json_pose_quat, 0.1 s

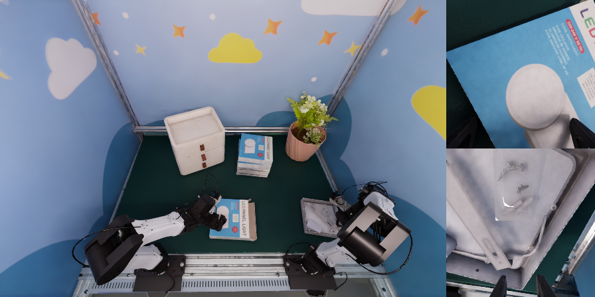R 149 -483 64, -2 1 -100, 24 -97 -1, 29. L 191 79 37, 35 -49 -80, -51 -82 27, 93. Camera -127 59 897, 65 -1 -76, 0 -100 1
{"right": {"position": [0.149, -0.483, 0.064], "rotation": [0.004, -0.993, -0.119, 0.009], "gripper": 0.029}, "left": {"position": [0.191, 0.079, 0.037], "rotation": [0.206, 0.923, -0.224, 0.237], "gripper": 0.093}}

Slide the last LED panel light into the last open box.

{"right": {"position": [0.163, -0.492, 0.070], "rotation": [0.000, -1.000, -0.025, 0.004], "gripper": 0.028}, "left": {"position": [0.178, 0.098, 0.017], "rotation": [0.169, 0.937, -0.229, 0.204]}}
